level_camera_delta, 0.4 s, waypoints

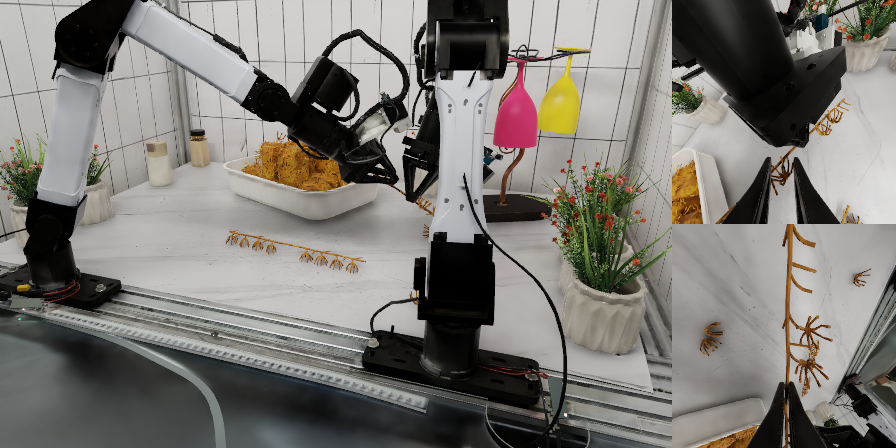R 131 274 821, -33 92 -19, -47 -34 -82, 3. L 91 241 829, 78 56 27, 10 30 -95, 19. Camera 385, 0 37 93, 100 1 0

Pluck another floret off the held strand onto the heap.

R500500500500500500497 L507486500501500497481
